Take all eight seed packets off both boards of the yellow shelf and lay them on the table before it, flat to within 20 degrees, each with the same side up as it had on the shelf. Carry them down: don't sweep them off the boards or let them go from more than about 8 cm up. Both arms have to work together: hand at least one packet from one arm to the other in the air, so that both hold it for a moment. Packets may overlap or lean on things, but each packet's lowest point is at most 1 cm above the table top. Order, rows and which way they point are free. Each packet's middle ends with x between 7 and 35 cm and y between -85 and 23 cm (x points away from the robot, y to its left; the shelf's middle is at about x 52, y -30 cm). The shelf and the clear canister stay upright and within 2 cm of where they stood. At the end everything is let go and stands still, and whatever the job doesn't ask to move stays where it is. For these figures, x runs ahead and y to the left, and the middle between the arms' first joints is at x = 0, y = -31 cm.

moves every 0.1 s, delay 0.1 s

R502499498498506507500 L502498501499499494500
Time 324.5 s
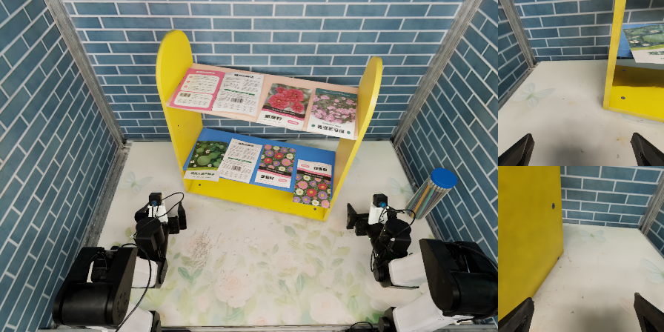C550 R595696376498522598600492504094 L437695376491523597600505508094

R504498496497512514500 L505497503499499487500
R502484492500519525495 L510481508500498477494
R498470489503524533495 L515465514503498468494
R495458485507527539494 L520448517505498462493
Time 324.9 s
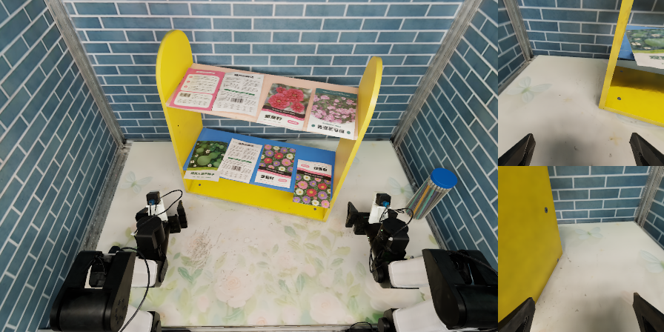C550 R594691374505521598599509493090 L439691377493523597599488510089

R496454483508528543500 L521447515504498459500
R496452482508527545494 L522451511500500458493
R496451480508526545495 L522453509497501458495
R490449478507523545493 L522451506495501458493
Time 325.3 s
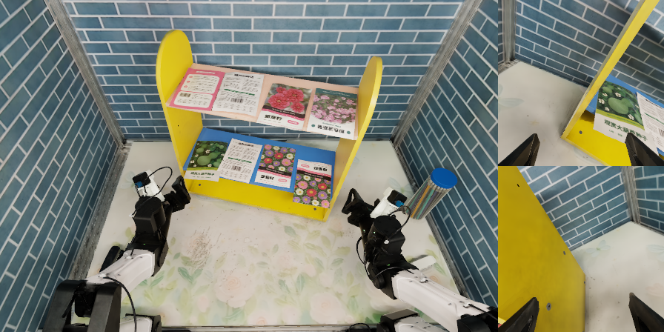C550 R587672369516512598584551480083 L445670383499516599586450509081

R484447478507520544495 L523449504494501458495
R478445480505517542493 L523449501493502458493
R474445483504514539495 L522449499492502458500
R471446485503512536493 L521449498491502459493
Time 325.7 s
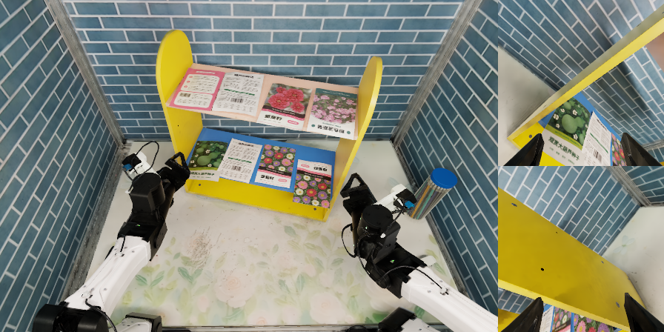C550 R575649365520511597551584480074 L451650386507515599560420508073

R468449488502511533495 L522448496491502459495
R464452491502509530492 L522445496491502460491
R462451492503508529494 L522445496491503460493
R465455496503507525492 L520453502492503467492
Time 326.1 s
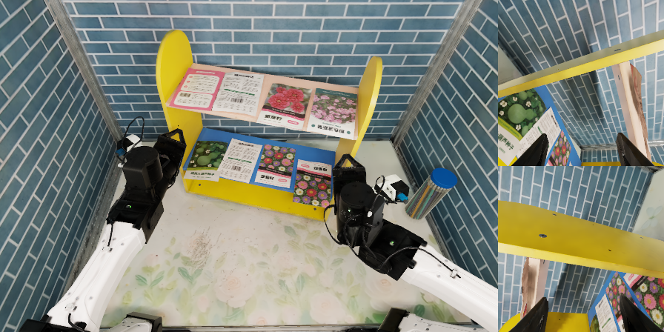C550 R558629363519513597518597484064 L457628386514513598525404509063

R468458500503506521495 L518463506492503473495
R483474504502505513500 L514482509493503483500
R494487506501504506500 L510493509495503491500
R503497503499503502500 L506500504497502496500
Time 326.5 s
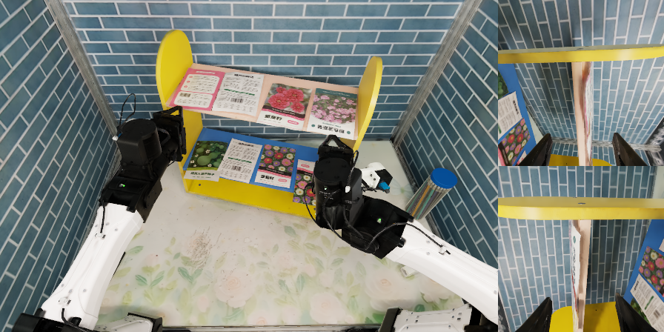C550 R548618365518513597499599487060 L461618389518513598504401512058

R504498501 L505499501498502498500
R504497500 L504495499
R504498500 L504494499
R504498500 L504494499
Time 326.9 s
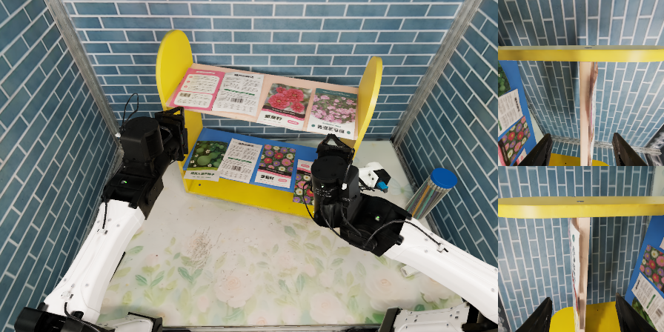C550 R548618365519513597498599487060 L462619389518515597503401514058

R503497500 L504493499
R503498500 L503494499
R502499500 L502497499
R502501500
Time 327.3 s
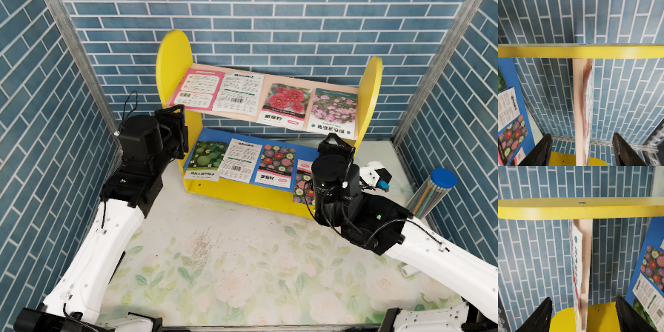C550 R549618365519514597498599486060 L462617389520513597503401513058

L500502500
hold
hold
hold
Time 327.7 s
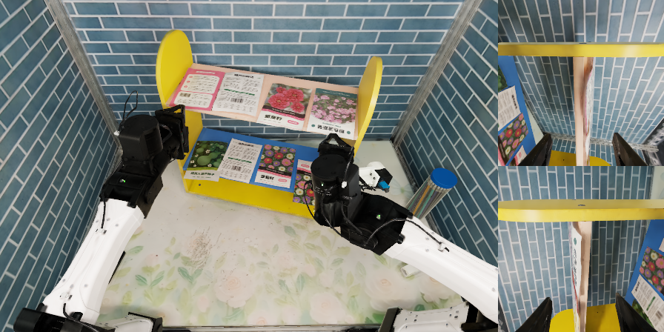C550 R549618365520514597499599486060 L463617389520514597503401514058

hold
R502500516501498500500 L504501515
R504501532502496501500 L508501530502499500500
R505504545502496501491 L511503544502500500491
R501508549501494500491 L510503548502499500491
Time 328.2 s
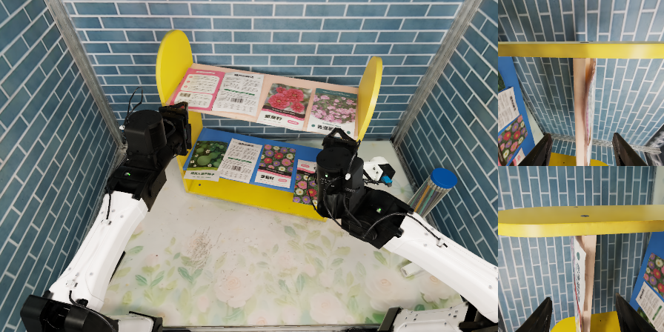C550 R554617373524513596497599488056 L465620397521516596503401516054

R496511541500494499487 L506498539504499499487
R495509532501494500491 L504494529506499499491
R493507518502494501490 L501496516506499499490
R493507510503495501494 L499503510504499499494
